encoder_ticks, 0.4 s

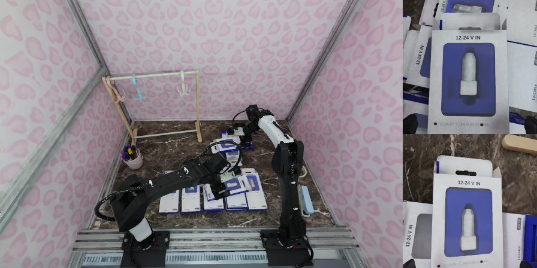R joints 10 136 127 -69 -27 -90, 485 -145 106, 11 47 -87, 96 17 21, 97. L joints -55 94 68 -34 10 19, 204 -42 122, 13 -50 -85, -97 -23 -2, 98. Camera -119 65 876, 64 -1 -77, -1 -100 0
2160,3591,3493,1263,1746,1020,97,1417,3113,2820,1658,2166,2267,98

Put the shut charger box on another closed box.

2160,3596,3498,1262,1745,1019,98,1411,3126,2837,1660,2154,2267,98
